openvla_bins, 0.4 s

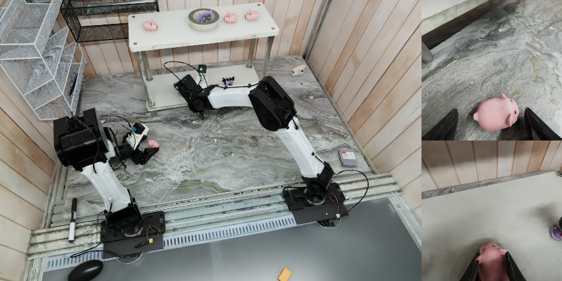R -28 -214 1069, 13 -46 88, 99 12 -8, 27. L -235 14 986, 64 -24 72, 68 61 -40, 73. Camera 831, 0 -58 -81

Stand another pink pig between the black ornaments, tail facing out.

128 128 128 127 128 127 26 128 128 128 128 128 129 202
